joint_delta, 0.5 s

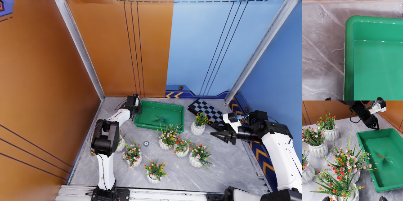R joints -15 76 74 -76 -69 -77, 262 -214 304, 32 88 -35, 94 -34 -1, 50. L joints -9 121 88 -14 4 -5, 548 214 94, 66 -17 -73, -13 -99 11, 45. Camera -65 74 852, 68 4 -73, 4 -100 -1

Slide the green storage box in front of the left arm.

R500500500500500500499 L502550512489508509501
